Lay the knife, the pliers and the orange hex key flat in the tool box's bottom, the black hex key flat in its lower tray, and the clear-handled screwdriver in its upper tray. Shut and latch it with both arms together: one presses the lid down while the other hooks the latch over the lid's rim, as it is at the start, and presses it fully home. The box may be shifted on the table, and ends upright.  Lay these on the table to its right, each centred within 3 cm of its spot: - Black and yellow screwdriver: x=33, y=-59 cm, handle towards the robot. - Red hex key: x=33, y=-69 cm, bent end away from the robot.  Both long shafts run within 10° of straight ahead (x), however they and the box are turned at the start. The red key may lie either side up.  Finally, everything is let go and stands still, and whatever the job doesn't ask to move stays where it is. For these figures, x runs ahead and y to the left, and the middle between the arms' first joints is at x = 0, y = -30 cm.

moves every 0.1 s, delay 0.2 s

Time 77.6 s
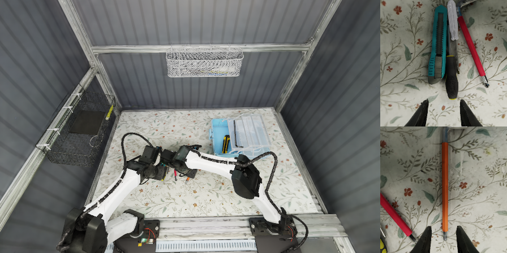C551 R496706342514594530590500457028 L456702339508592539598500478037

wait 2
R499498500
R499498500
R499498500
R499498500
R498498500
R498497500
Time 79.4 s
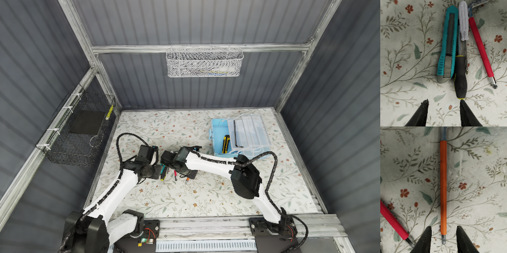C551 R497709342515594530590500457028 L451701339506592539598501482037

R499520497 L486502497498504499500
R499519497 L488502497499504499500
R498516498 L496501497500505499500
R499517498 L500501497500505499500
R500519498 L503501497500505499500
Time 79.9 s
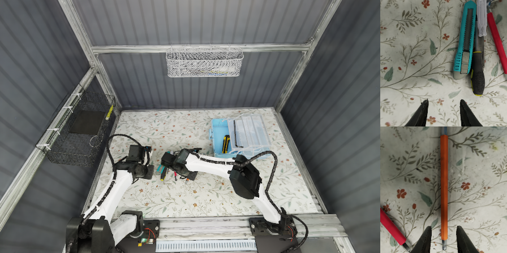C551 R496712342514594531590501457028 L443702339506592539598501482037

R501521497 L503502498499503499500
R501522497 L503502498
R501523497 L503502498
R501523497498501498500 L503502498
R501521497498501498500 L502502499
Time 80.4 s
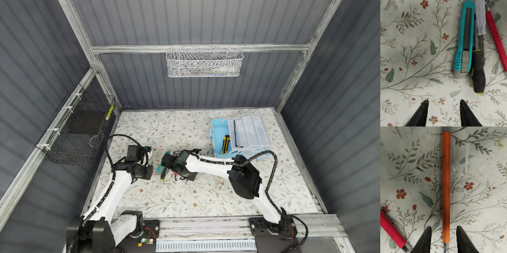C551 R496714342513594531590502457028 L443701339507592539598501479037

R501519497497501498500 L502501499
R502518497497501497500
R503517497497501497500
R503517497497501497500
R503517497497501497500
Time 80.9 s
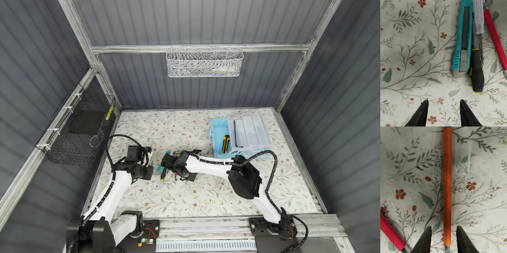C551 R496715342512594532590503457028 L444702338508592538598500479037

R503516497497501497500
R502512498498501498500
R501506498
hold
hold
hold
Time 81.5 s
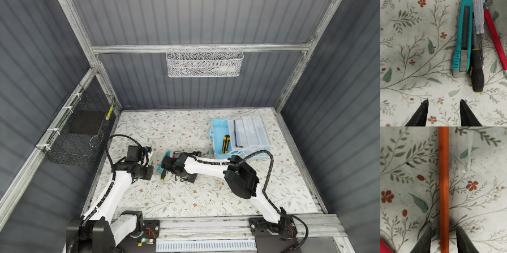C551 R496719341515594529590500456028 L444702338508592538598500479037

hold
R500499500500499500472
R500499500500499500472
R500498500500499500490
R500498500500499500492
R500499500500499500492
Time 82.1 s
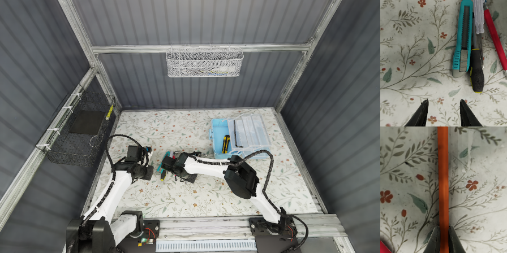C551 R496719341515594529590500456008 L444702338508592538598500479037

R500499500500500500492
R500483500
R500468500
R501449502501499501492
R501434506502499503492
R507422509504498505492
R512412512505497507492
R512430510505497506492
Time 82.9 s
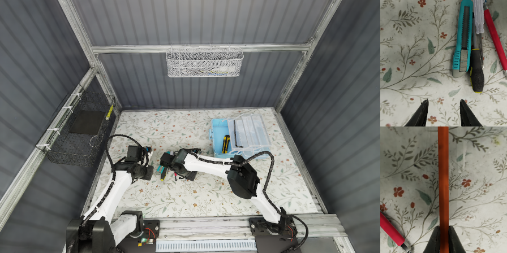C551 R496710341515595528590499456008 L444702338508592538598500479037

R518433516505496505492
R523436521504494504492
R528443528503492503492
R531446532502491503492
R533453533502489502492
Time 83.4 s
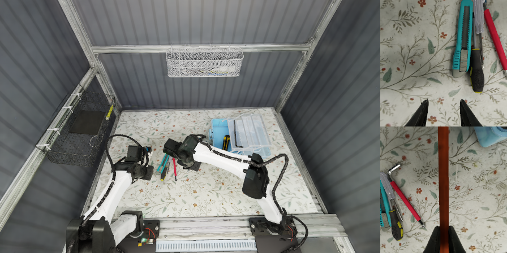C551 R501687346507595531592506461008 L444702338508592538598500479037

R522465522502491502492
R521475522501489501492
R524480526501489501492
R528481531500487501492
R523480526502490502492
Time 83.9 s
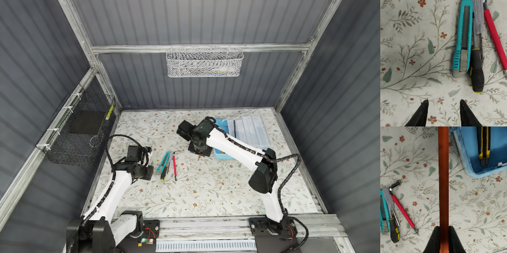C551 R512681356507596528595502470008 L444702338508592538598500479037

R523485527502490502492
R522489527501488502492
R524493530500487502492
R518491526501490502492
R519497527501490502492
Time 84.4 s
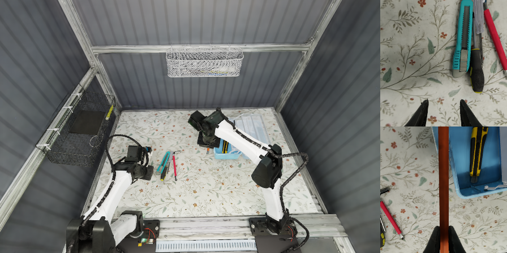C551 R522681365507597524598498479008 L444702338508592538598500479037

R518503528501489501492
R519508530500488501492
R515508527500490501492
R514510526500491501492
R509512522500492501492
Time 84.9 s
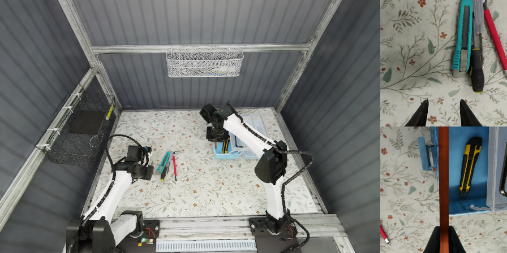C551 R532683374505598521599497488008 L444702338508592538598500479037

R507511521500493501492
R505509519501493501492
R504507518501494501492
R505504518502496502492
R504502517502497502492
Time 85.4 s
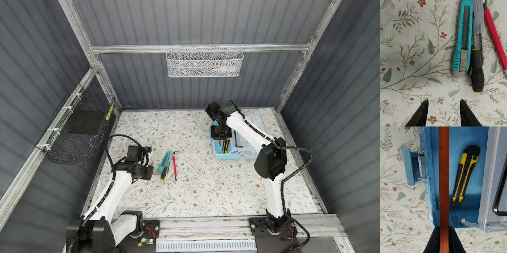C551 R537688379505598517600495497008 L444702338508592538598500479037

R503502516502497502492
R502502516503497502492
R502500517503497502492
R501498516504498502492
R500498514503499502492
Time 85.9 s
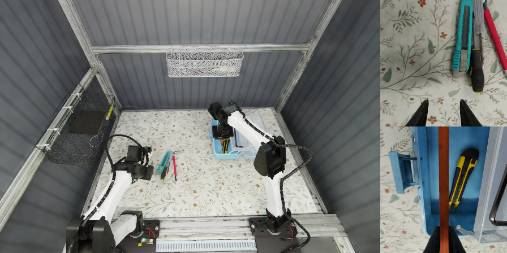C551 R540691381505599515600495500008 L444702338508592538598500479037

R498496513504499503492
R498494513504499503492
R498493513504500503492
R498494512504500503492
R498495511504500502492
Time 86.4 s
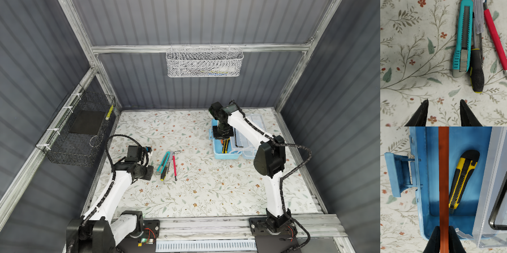C551 R540692382505599514600495501008 L444702338508592538598500479037

R498497506503500501492
R498498504
R499498502
hold
hold
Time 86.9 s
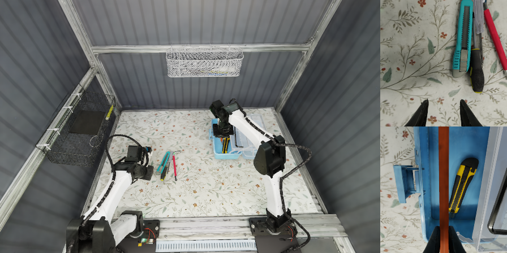C551 R540691384503598517600497501008 L444702338508592538598500479037

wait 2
R501513500500502498492
R502526500500504496492
R504539499500506494492
R507543498499508493492
R505533500500507495492
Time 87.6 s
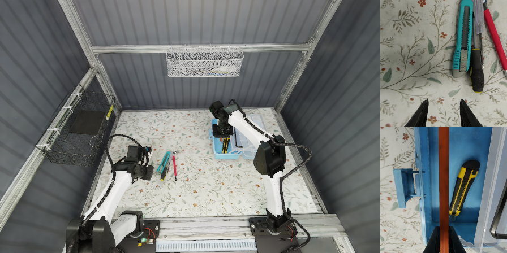C551 R540694385504598518600496500008 L444702338508592538598500479037

R505527501501507496492
R505522500502508496492
R507522499501508495492
R507519497501507496492
R507518497500507496492
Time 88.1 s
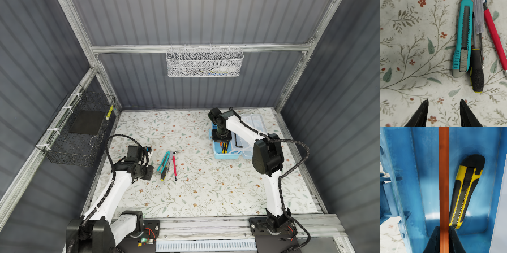C551 R542705385509598517599492492008 L444702338508592538598500479037

R507517495500506496492
R508514496500506496492
R509516495499506496492
R509515495499506496492
R510516495499507496492
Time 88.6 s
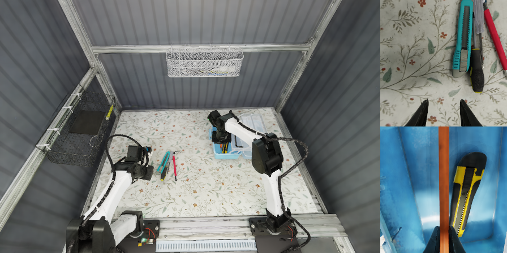C551 R543709386511598517599491488008 L444702338508592538598500479037

R510514495499506495492
R509512495498505496492
R508509495498504496492
R508508495499503496492
R507506495499503496492
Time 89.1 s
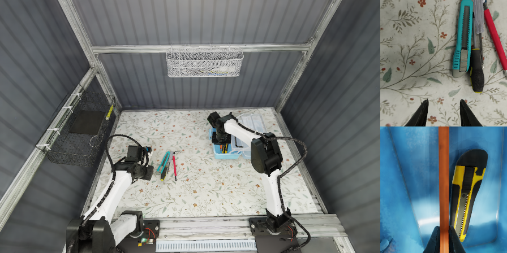C551 R543712386513598517598490484008 L444702338508592538598500479037

R507506495499503496492
R507505495498502497492
R505505495498501498492
R504504496
R502502497
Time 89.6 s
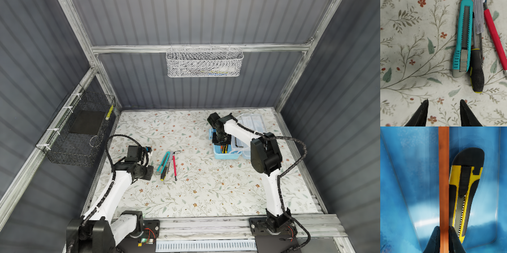C551 R544713385515597517598488482008 L444702338508592538598500479037

R501501498
R500500498
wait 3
R499502499 L510504500498500500500
R497503499 L521508500496499501500
R498502499500500500514 L530510500495498501500
R499502500500500500512 L530509501495495502500
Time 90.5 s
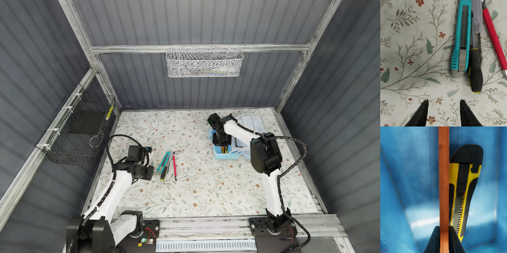C551 R545713385516597516598487482008 L446703338509593536598499478037

R498502499500500500510 L527506505497493502500
R498502499 L527503509498492502500
R494488499500495501500 L518498512501492501500
R490474500499490503500 L508494512504493500500
R489472500500490503500 L500492511505495500500
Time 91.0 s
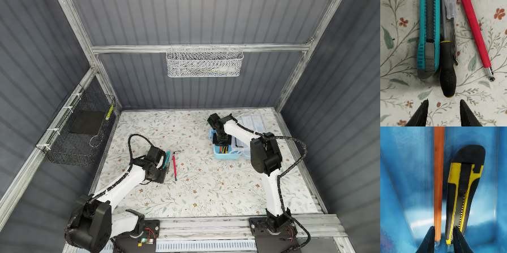C551 R545713385516597516597487482019 L460709335506597524597499477037

R487461502501488505500 L499499510505497500500
R488454499500487507500 L500505509504498501500
R489457499500489507500 L500506508504498501500
R491450499501490508500 L498512505
R494445497502491508500 L499515504
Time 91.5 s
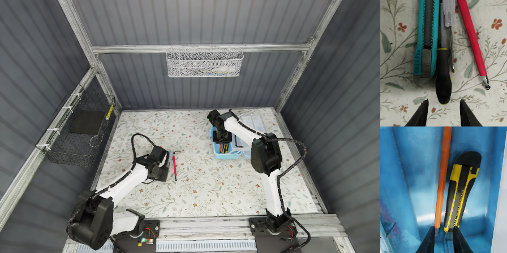C551 R543705385514598516599487492019 L460710337506596526598499482037

R495448497502492508500 L499513504
R499443497505494508506 L499512505
R504441496506495508506 L500511506
R507439496507496507500 L500513505
R517440497508497507505 L499509504
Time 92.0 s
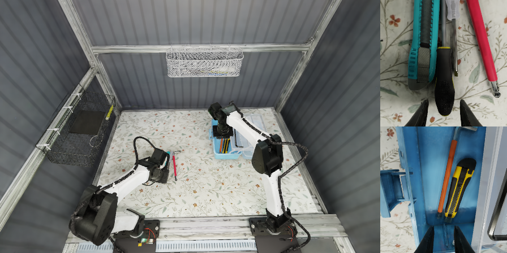C551 R542693385509598517600491498025 L460716336505596526598499482037

R524443495508497507505 L499504505
R528450493508497507500 L500500506
R533462492507497506500 L499500505
R536475491506496505500 L499500503
R535482494506496505500 L498500503
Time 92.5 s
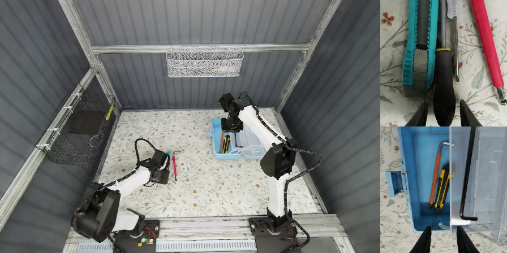C551 R553677383506597523600495496029 L460718337506596527598499482037

R535486498508496505500 L498500502
R533486500510495506500
R530487501511495506500
R518484504511494506500
R513485506511494506500
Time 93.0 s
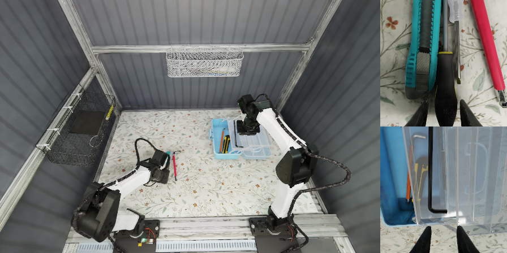C551 R571678379506597522600495494029 L460718338504596529598501483037

R510487507511494505500
R510489505510495505500
R509486506510495505500
R507484507510496505500
R504484506510495505500
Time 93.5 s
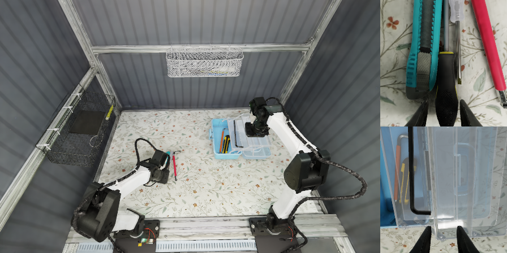C551 R578679378505597526600496495029 L459718338504596529598501483037

R503485505510496504500
R503486505509496504500
R503485506509496504500
R503485506509496504500
R500485505509496504500
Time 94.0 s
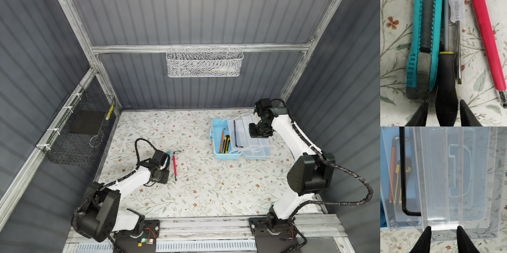C551 R583680378504596528600497496029 L459718338504596529598501483037

R497484505509496504500
R495483506508496504500
R495483507508497504500
R495483506508497504500
R495483506508497504500
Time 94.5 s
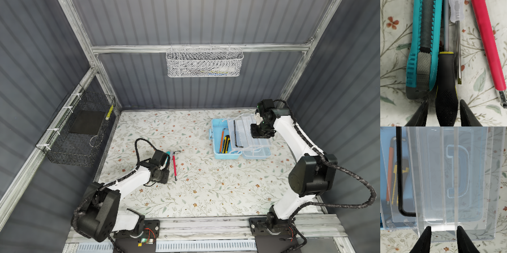C551 R584680378503596529600498496029 L459718338504596529598501483037

R496485506507497503500
R497490504505498502500
R498496503
R500499502
hold
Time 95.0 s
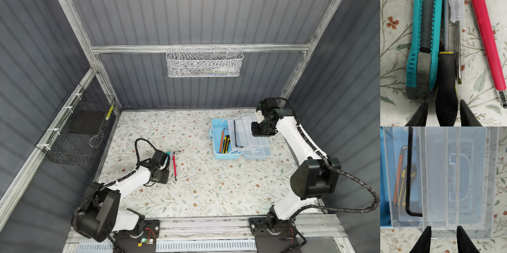C551 R583676379500594535600501499029 L459718338504596529598501483037

hold
hold
hold
L500500500500500500464
L500500500500500500464
L500501500500500500477
